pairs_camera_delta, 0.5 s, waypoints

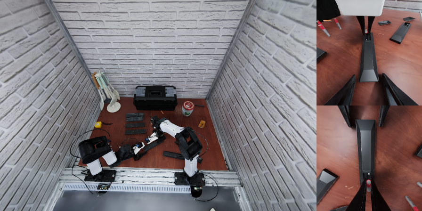R -8 279 917, -18 68 71, -49 -69 54, 9. L -116 352 901, 76 -1 65, 49 68 -55, 59. Camera 932, -1 -64 -77

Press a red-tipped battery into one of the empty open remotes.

R: grip=-9 | L: position x=+1 y=+1 z=+4 rotation rx=-0.3 ry=-0.5 rz=+0.2 grip=-29
